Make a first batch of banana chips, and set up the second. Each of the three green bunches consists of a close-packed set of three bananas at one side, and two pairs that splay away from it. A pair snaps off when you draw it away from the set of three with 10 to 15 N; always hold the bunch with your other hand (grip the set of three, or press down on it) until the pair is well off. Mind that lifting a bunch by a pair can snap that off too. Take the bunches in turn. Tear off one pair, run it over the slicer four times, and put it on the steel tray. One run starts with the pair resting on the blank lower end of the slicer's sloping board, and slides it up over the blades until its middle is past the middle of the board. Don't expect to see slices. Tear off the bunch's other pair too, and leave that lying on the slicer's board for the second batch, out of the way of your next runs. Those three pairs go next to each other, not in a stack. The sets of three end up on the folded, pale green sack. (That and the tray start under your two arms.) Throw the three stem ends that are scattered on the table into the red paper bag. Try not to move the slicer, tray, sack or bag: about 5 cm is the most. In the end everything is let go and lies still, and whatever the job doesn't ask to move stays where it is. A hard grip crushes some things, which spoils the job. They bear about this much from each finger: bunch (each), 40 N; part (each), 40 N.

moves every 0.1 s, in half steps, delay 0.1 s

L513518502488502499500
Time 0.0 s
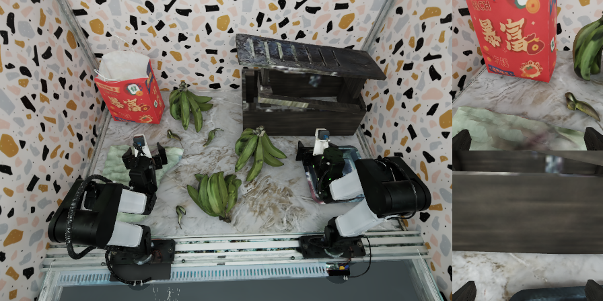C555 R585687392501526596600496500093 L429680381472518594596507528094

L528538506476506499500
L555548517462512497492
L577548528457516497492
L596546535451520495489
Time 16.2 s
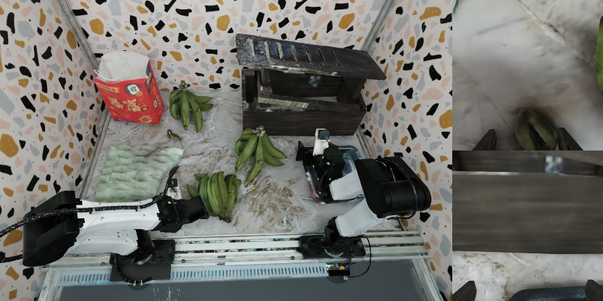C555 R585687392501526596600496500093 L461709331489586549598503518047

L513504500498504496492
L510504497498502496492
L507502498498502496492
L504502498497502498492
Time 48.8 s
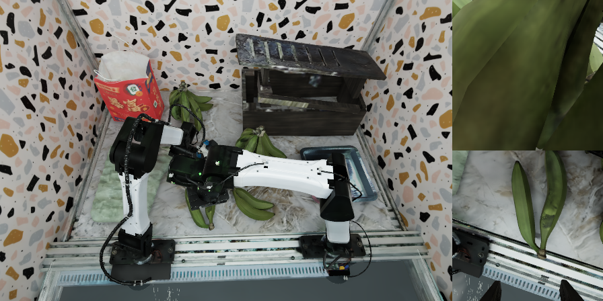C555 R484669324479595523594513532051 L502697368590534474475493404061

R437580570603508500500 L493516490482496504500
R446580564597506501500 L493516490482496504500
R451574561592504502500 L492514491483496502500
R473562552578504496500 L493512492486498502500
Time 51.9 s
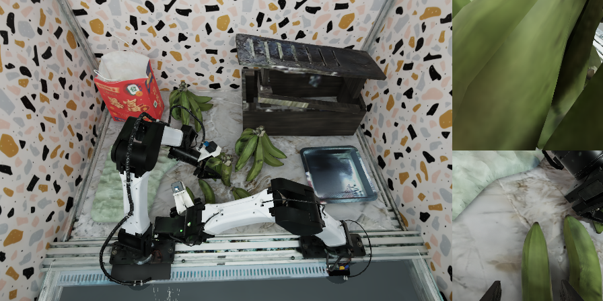C555 R471697334480566573593489535051 L501699366590534473476485404061

R510576520494498491500
R508546509496498495495
R504524505496498499495
R504514505
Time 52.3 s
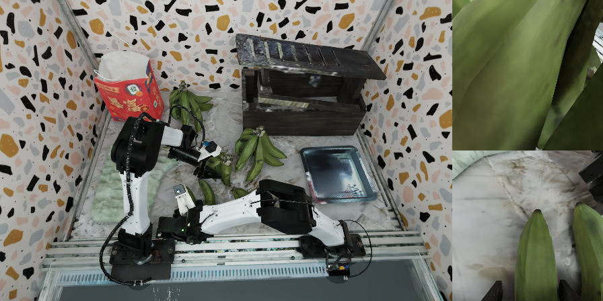C555 R472705336482567572593486535046 L501699366590534473476485404061

R502514504
R505514504
R505514504
R505512504496498499494
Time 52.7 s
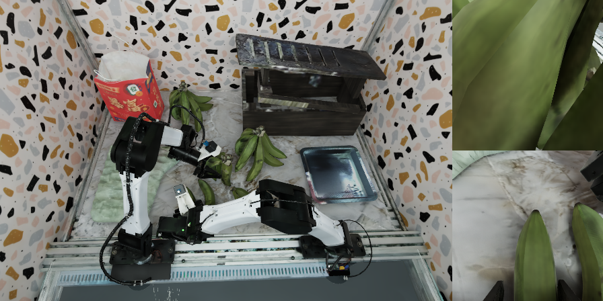C555 R472706336482567572593487535046 L501699366590534473476485404061

R500504503497498498494
R499500502497500500494
hold
R494500501
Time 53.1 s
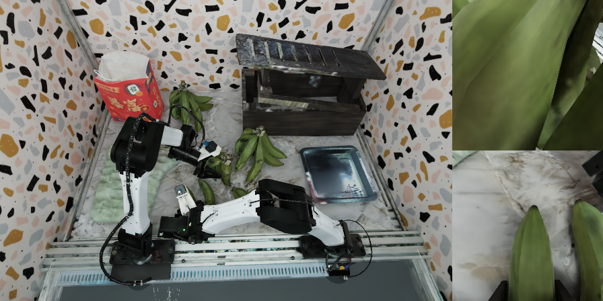C555 R473707337483567572592484536038 L501699366590534473476485404061

R494500501
R494500501
R494498501
R496498499499500504494
R494498501499500504494
R493496500499500504489
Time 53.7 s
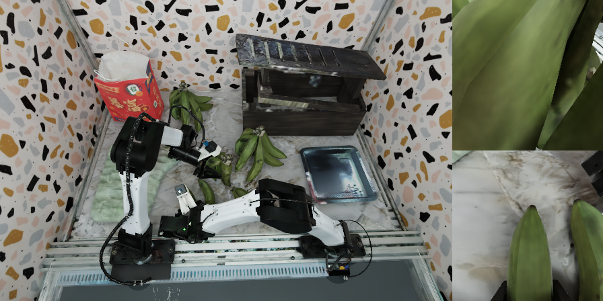C555 R474707337483568571592484536036 L501699366590534473476485404061

R493498500499500504494
R493496500499500504489
R493496500499500504494
R493496500499500504494
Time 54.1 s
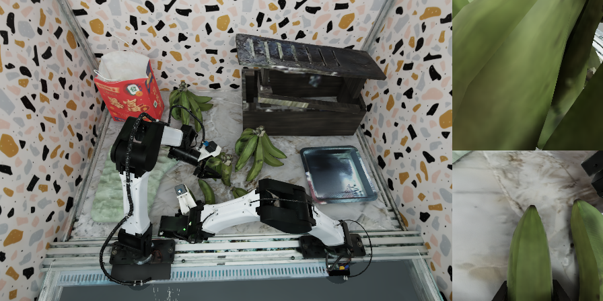C555 R474707337483568571592484536035 L501699366590534473476485404061

R493496500499500504494
R493496500499500504504
R493496500
R493496500
R494496501
R494496501
R493496500
R493496500
R493496500
R494496501
R494496501
R493496500
R493496500
R502480487500502500500
R511462476501504496500
R515422464500502493500
R519382452503500490500
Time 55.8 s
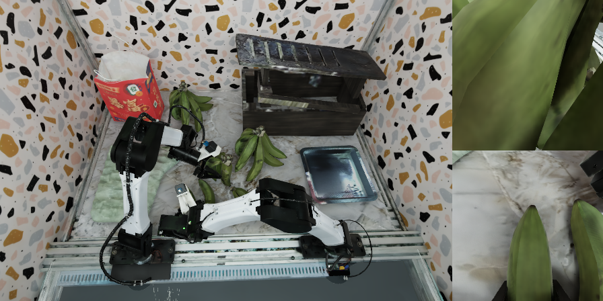C555 R474707336485571569593486535035 L501699366590534473476485404061

R530336460512498494500
R541298479517498501500
R564284511523498503500
R581290536528498499500
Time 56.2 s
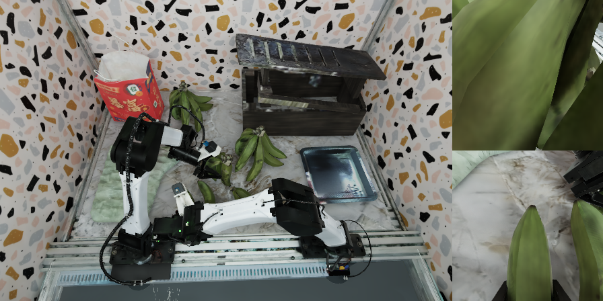C555 R476688330482572567592488537035 L501699366590534473476485404061

R597306551532498491500
R610322563535498487500
R618334567536498482500
R617336564537498481500
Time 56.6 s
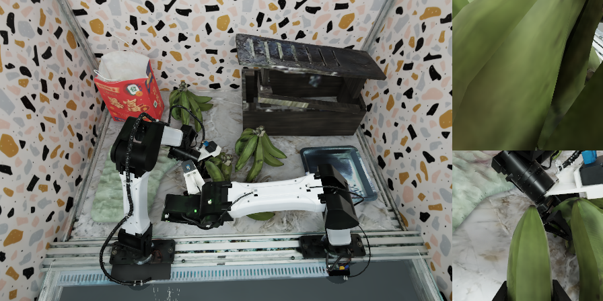C555 R485666335479569570592490537035 L501699366590534473476485404061

R611332562536498485500
R607332561535498487500
R609332568534498491500
R613334576535498494500
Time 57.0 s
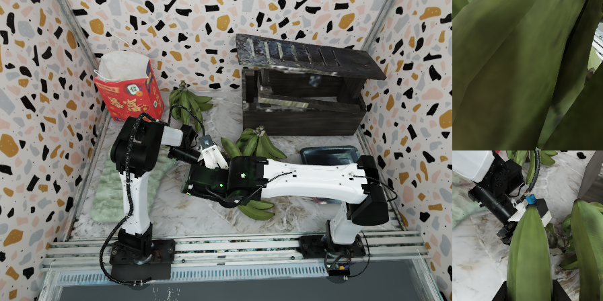C555 R499645345479564574591485538035 L501699366590534473476485404061

R620346584534498498500
R620358586532498501500
R616380588528496503500
R609402588523494503500
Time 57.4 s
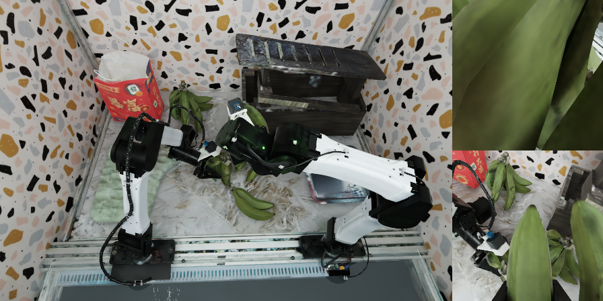C555 R517626360478556580593486535035 L501699366590534473476485404061

R602420590519492505500
R596428588520488507500
R593434589520488510500
R591434589520488513500
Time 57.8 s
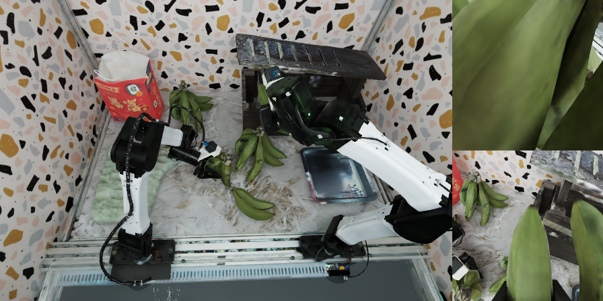C555 R537620377479553582594489531035 L501699366590534473476485404061

R588434592521488516500
R587438594522488517500
R586444595524490515500
R579450600525490514500
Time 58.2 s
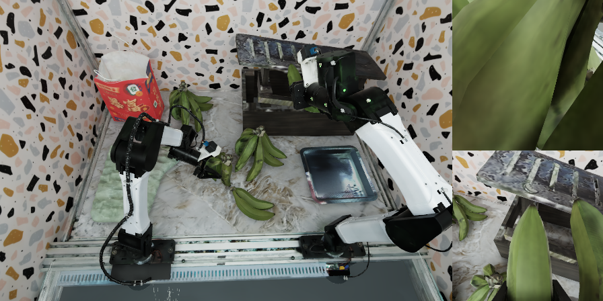C555 R556617392479550584596495527035 L501699366590534473476485404061

R577458606523490513500
R579454610523492513500
R582444610526494512500
R584430611530494513500
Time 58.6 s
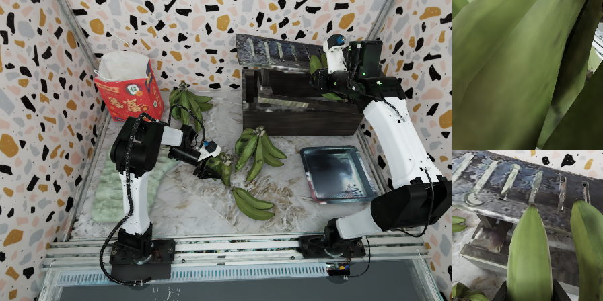C555 R575622410479552583597504523035 L501699366590534473476485404061

R583432608530494510500
R583440608528496509500
R583448608527496508500
R585454610525498507500
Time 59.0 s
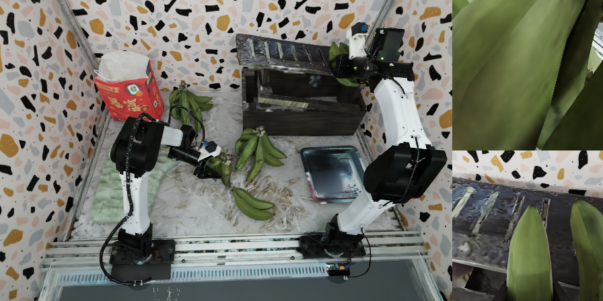C555 R593624428478548585597513519035 L501699366590534473476485404061

R583454606524498505500
R579456600522500504500
R558448576522500501500
R537446553520500500500
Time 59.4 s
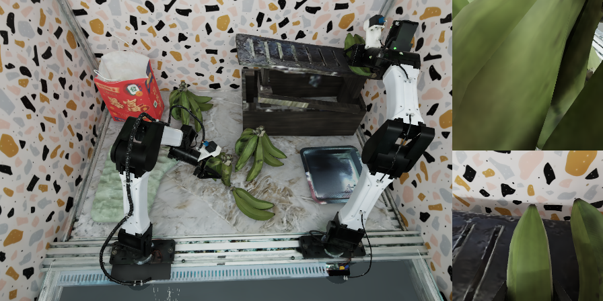C555 R613626448478543588597517515035 L501699366590534473476485404061

R509446524517498498500
R491444508515496496500
R483446499514496495500
R484448501514496495500
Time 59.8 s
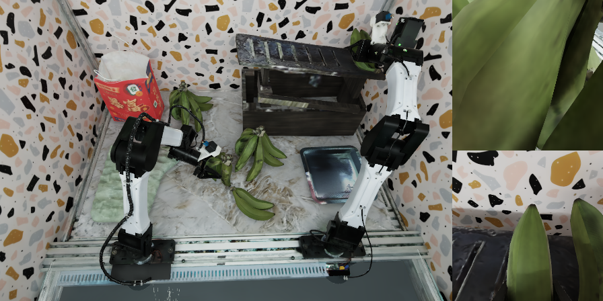C555 R615626451478542588597519516035 L501699366590534473476485404061

R486450502515498494500
R488452503515498494500
R488458503512498494500
R492460501512498494500
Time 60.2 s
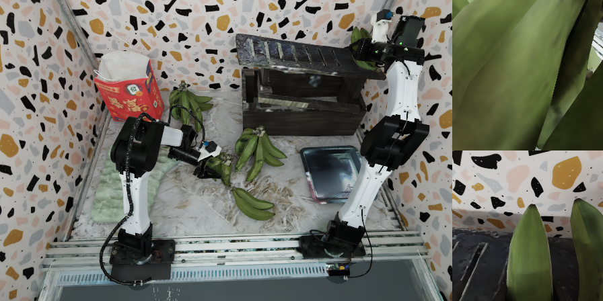C555 R615623451478540589597518516035 L501699366590534473476485404061

R494470501509500494500
R494490501
R496498499
hold
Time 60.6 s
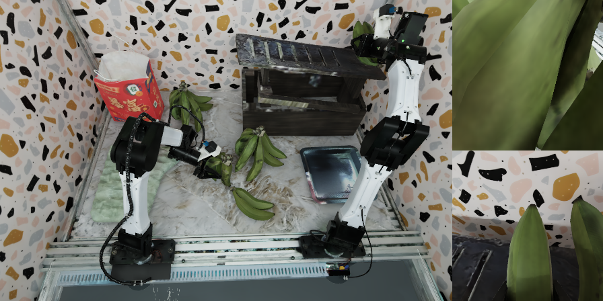C555 R615620451478537590597516517035 L501699366590534473476485404061

hold
hold
hold
hold
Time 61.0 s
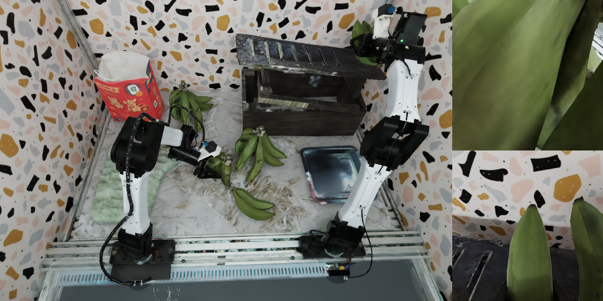C555 R615620451478537590597516517035 L501699366590534473476485404061

R500494497
R500492497
R498490496
R499544502490496503500
R500596507482490504500
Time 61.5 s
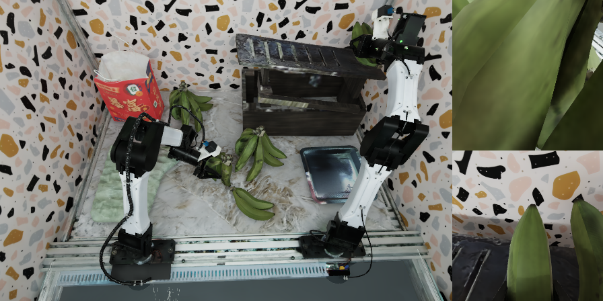C555 R615621451479538590597515517035 L501699366590534473476485404061

R498602506478492506500
R498584503480494507500
R490542503490494507500
R484528505494492505500
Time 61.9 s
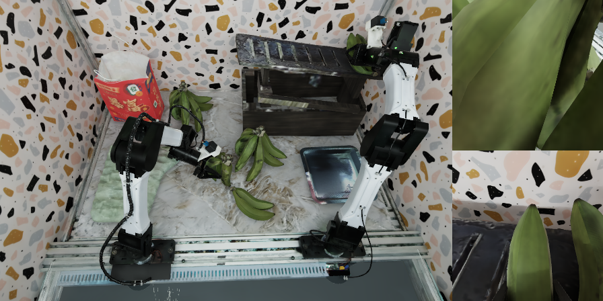C555 R614630451477544587597517517035 L501699366590534473476485404061

R436516504495490506500
R388504505498486506500
R335496503498484506500
R296492498497482508500
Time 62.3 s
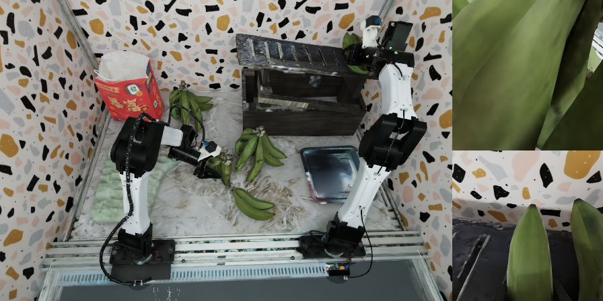C555 R608630452476543587597515520035 L501699366590534473476485404060

R282492496494482508500
R295494495492486507500
R336498498494490505500
R366500498492490507500
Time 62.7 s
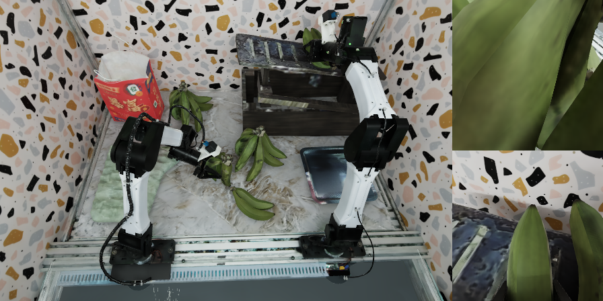C555 R567625451462541583593515535035 L501699366590534473476485404060

R430508507494496505500
R479520517492504504500
R525504529502514504500
R539474535515518504500
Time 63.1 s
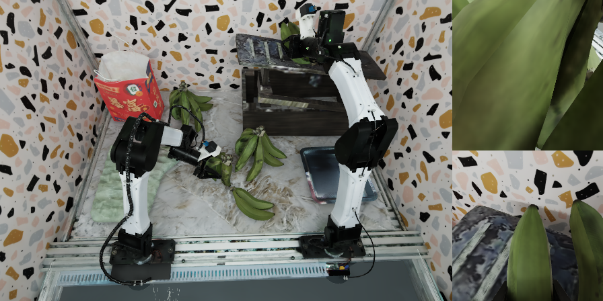C555 R554620448457538582590515540035 L501699366590534473476485404060

R587480531515516504500
R630490524512512504500
R678512514505514504500
R696516506502514501500
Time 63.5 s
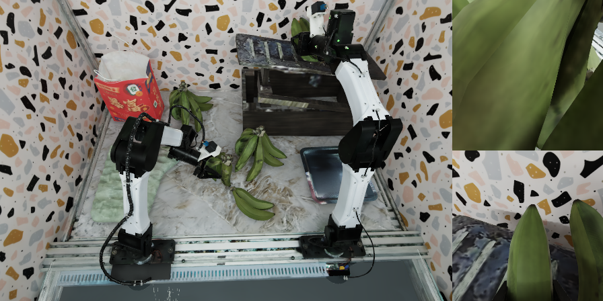C555 R567619452463534586593515534035 L501699366590534473476485404060

R687512501502510501500
R670510498502506501500
R644528499496504499500
R629548502487504500500
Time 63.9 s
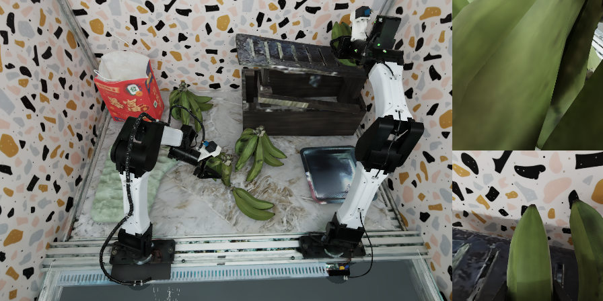C555 R604620451475534591597514521035 L501699366590534473476485404060

R575580507478500503500
R531612509466496509500
R502614507464494511500
R490596510472492511500
